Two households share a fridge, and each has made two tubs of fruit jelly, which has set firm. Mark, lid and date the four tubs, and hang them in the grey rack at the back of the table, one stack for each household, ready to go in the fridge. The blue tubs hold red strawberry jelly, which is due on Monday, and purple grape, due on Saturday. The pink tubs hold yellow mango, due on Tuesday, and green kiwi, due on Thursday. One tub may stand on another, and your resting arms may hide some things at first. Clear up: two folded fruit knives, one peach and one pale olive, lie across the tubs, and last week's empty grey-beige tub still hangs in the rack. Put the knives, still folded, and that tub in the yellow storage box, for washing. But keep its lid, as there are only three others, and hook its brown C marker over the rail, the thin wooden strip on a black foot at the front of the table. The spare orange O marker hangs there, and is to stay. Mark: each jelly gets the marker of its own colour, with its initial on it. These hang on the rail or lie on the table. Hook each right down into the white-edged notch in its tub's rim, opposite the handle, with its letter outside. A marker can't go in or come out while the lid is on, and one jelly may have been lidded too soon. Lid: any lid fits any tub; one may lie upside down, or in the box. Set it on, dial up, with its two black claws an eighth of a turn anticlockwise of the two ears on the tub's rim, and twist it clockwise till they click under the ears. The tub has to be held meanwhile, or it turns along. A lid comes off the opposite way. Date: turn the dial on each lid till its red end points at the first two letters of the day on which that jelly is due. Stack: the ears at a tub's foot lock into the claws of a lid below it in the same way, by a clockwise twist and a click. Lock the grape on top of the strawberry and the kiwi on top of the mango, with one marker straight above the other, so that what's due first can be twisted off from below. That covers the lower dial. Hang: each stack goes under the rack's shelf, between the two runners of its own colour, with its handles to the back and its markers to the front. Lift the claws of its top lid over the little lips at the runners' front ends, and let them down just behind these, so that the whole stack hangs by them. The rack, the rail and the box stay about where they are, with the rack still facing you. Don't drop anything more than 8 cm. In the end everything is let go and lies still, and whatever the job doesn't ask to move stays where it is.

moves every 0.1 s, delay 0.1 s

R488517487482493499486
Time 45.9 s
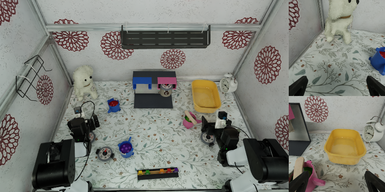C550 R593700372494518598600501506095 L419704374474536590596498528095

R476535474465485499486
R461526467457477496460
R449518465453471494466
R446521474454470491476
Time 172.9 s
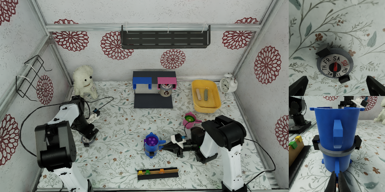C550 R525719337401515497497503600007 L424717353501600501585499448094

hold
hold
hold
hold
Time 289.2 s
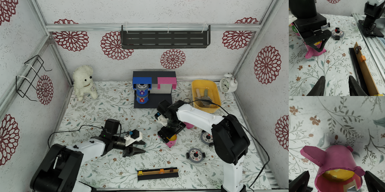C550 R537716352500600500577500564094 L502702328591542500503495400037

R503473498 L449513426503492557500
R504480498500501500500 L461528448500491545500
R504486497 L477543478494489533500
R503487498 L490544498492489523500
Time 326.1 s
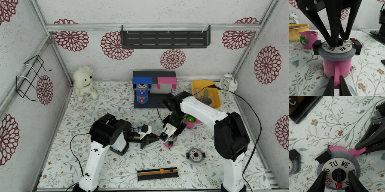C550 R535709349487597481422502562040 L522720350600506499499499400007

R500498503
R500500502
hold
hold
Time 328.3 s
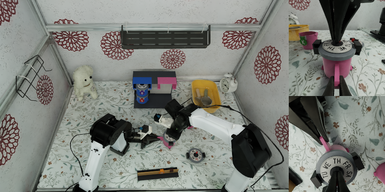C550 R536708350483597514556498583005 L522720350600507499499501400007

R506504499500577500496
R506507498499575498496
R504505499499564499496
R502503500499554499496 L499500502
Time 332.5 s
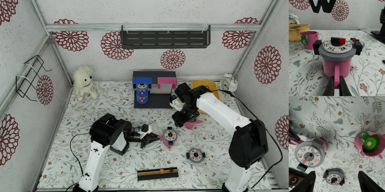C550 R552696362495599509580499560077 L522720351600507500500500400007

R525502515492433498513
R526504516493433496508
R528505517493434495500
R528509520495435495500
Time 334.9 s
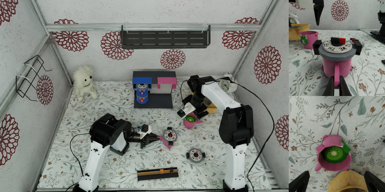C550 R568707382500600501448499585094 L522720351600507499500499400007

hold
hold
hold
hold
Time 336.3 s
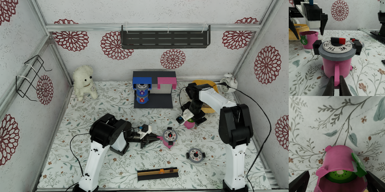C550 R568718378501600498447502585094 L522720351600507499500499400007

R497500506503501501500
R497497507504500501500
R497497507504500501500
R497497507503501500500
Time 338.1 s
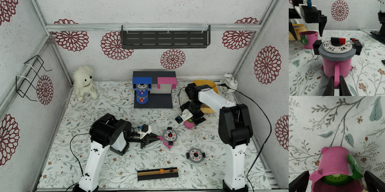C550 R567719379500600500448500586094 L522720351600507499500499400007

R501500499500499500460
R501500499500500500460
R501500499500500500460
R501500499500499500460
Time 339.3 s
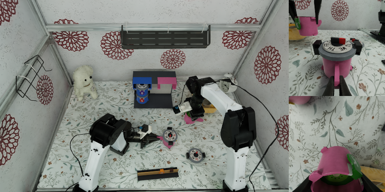C550 R565703377500600503487497599068 L522720351600507499500499400007

R486473471498563502490
R486474472499564502490
R485474471499565502490
R484477469499565502490
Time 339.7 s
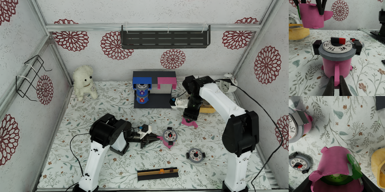C550 R561696369500600502542499591068 L522720351600507499500499400007

R482479468499565502490
R481481465499565502490
R480481465499565502490
R477482462500562503490
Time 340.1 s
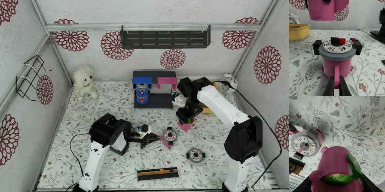C550 R555690359500600501585499552068 L522720351600507499500499400007

R473483460500559503490
R466486455501543503490
R461489452501528503490
R465505467500516502490
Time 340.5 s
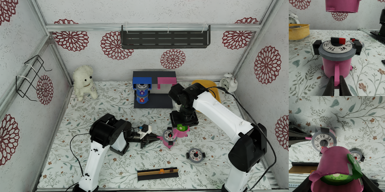C550 R545686346500600502600500509068 L522720351600507499499499400007

R470519484500511502490
R484525507500508501490
R493526522500506501490
R495521522500503501490
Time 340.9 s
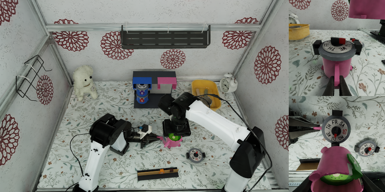C550 R537689338500600500600500502068 L522720351600507499499499400007

R497517517500502500490
R497510510
R497506506
R498505506
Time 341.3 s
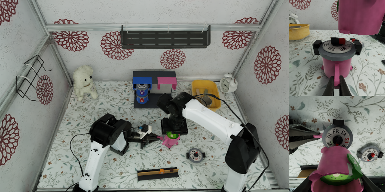C550 R536693341500600500600500499068 L522720351600507499499499400007

R498505505
R498505505
R498505505
R498505505
R499503504
R500501503
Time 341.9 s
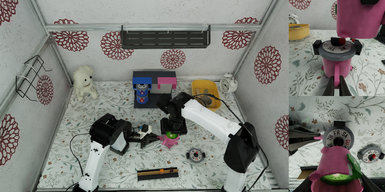C550 R536694342500600500600500499068 L522720351600507499499499400007

R501499502
hold
hold
hold
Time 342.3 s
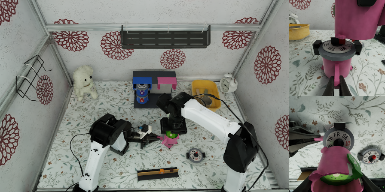C550 R536695343500600500600500499068 L522720351600507499499499400007

hold
R503499505499500500490
R506499511498501499490
R505500518
R503500520499501500490
R500506512
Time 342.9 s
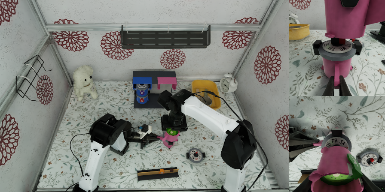C550 R537695348500600500600500498068 L522720351600507499499499400007

R499511505
R498510501
R498509501500500500490
R499507499
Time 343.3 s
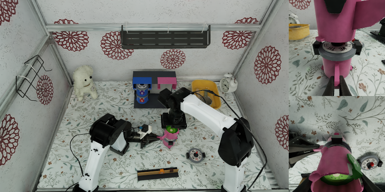C550 R537697350500600500600500498068 L522720351600507499499499400007

R499506499
R499505498
R500505498
R500504498
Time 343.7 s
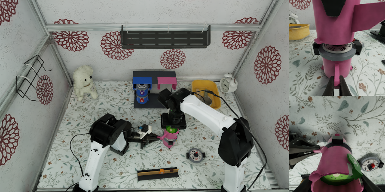C550 R537697351499600501600501498068 L522720351600507499499499400007

R500503498
R499501499
hold
hold
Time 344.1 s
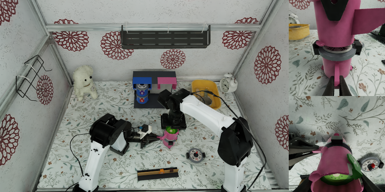C550 R537698351500600500600500498068 L522720351600507499499499400007

hold
R500501499
R500503498
R500503498
hold
R499498500
R499498500
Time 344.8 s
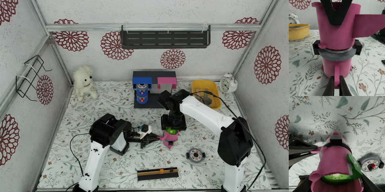C550 R537699350501600499600499498068 L522720351600507499499499400007

R499498500
R499498499
R499498499
R499498499
R500498499
R500498499
R500498500
R500498500
R500498500
R500498500
hold
R499501501501499501490
R498505502
R498508501
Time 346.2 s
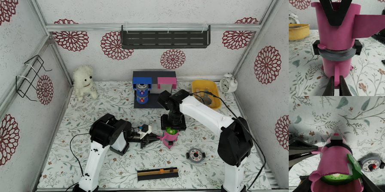C550 R537700350500600499600500497068 L522720351600507499499499400007

R499508499
R499505499
hold
hold
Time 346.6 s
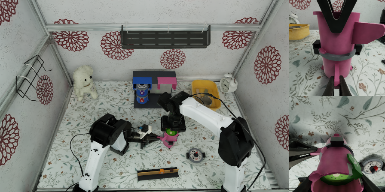C550 R537702350500600500600500497068 L522720351600507499499499400007

hold
hold
hold
hold
hold
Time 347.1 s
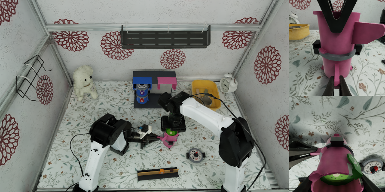C550 R537702350500600500600500497068 L522720351600507499499499400007

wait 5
R500503500499511500490
R500504501499522500490
R500504500499535500490
R500504500499543500490
R500502500499546500490
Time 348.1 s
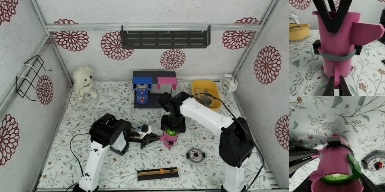C550 R537702349500600500598500480068 L522720350600507499499500400007

R499501501499547500490
R499501501499544500490
R499501501499540500490
R499501502499532501490
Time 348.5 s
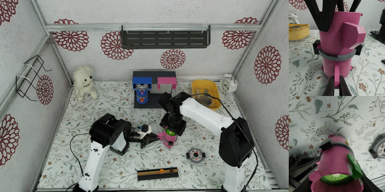C550 R537702349500600500582500443068 L522720350600507499499499400007

R498502502499526501490
R498502502499519501490
R499502501499514500490
R499502502499509500490
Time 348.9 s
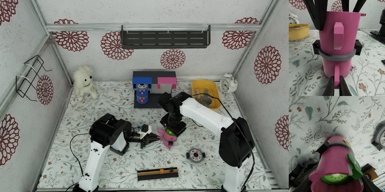C550 R536702349500600500568500426068 L522720351600507499499499400007

R498502502499507500490
R498502502499506500490
R498502502499506500490
R498502502499506500490
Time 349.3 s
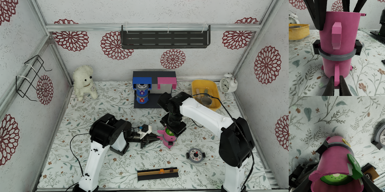C550 R537702349500600500566500425068 L522720350600507499499499400007

R498502502500505501490
R499502503500505501490
R499502504500504501490
R500501503500504500490
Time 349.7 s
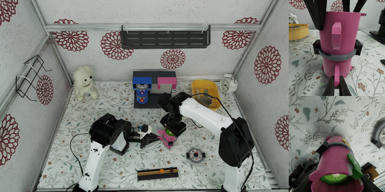C550 R536702348501600500565499424068 L522720350600507498498499400007

R499501502500503500490
R500502501
R500501502
R500501502
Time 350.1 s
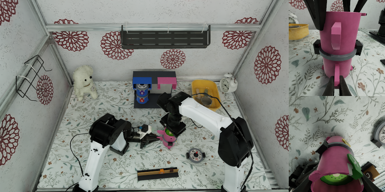C550 R536702348501600499565499424068 L522720350600507498498499400007

R500501502
R500501502
R500502502
hold
R500501501
R500501501
R500501501500501500528
R500501501500501500528
R500501501500500500525
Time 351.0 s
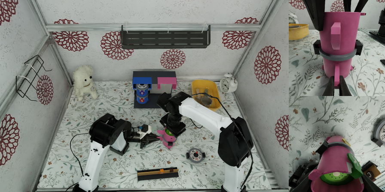C550 R535702349500600500560500420081 L522720350600507498499499400007

R503496497500492499500
R505492495500489499500
R505493494500489499500
R505493495500489499500
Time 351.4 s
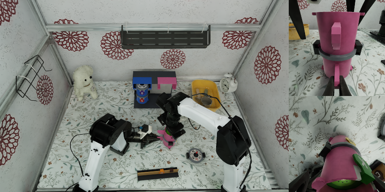C550 R534704350499600500555500417094 L522720350600507499499499400007

R508478491498490498500
R510464488497492497500
R513441490502497500500
R517426492507502504500
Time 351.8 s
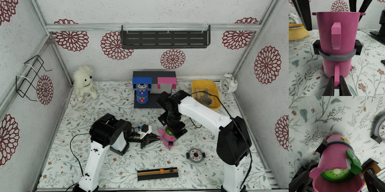C550 R536699349500600498559498419094 L522720350600507499499499400007

R526430486507506505500
R532439482506508503500
R536468480504510502500
R537491481503511502500
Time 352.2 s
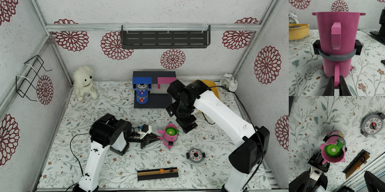C550 R542677346493600507553510415094 L522720350600507499499499400007

R542521479502513501500
R542537481504515502500
R536554486504514502500
R529563493504514502500
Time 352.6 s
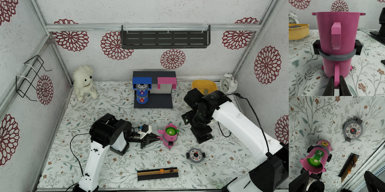C550 R558683335495600506538507408094 L522720350600507499499499400007

R517567499504510502500
R508567502504507502500
R501556504503503501500
R499546505501502500500
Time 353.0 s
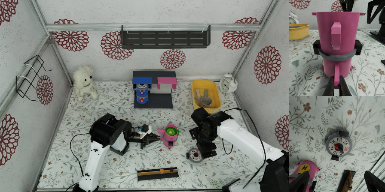C550 R567706328498600501526502404094 L522720350600507499499499400007

R498531507501500499500
R500524503499499499500
R500514502
R500508502
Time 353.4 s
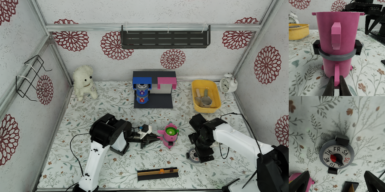C550 R568715327499600500524500403094 L522720350600507499499499400007

R499506503
R500506502
R500506501
R500505500
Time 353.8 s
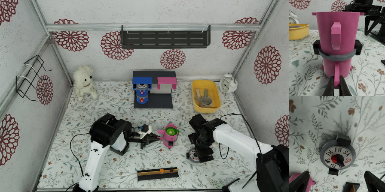C550 R567716328498600501524501403094 L522720350600507499499499400007

R500504500
hold
hold
hold
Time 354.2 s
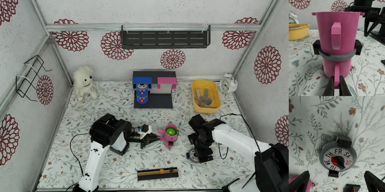C550 R567717328499600500524501403094 L522720350600507499499499400007

hold
R502509504502499500500
R504518508504498501500
R504524507503498500500
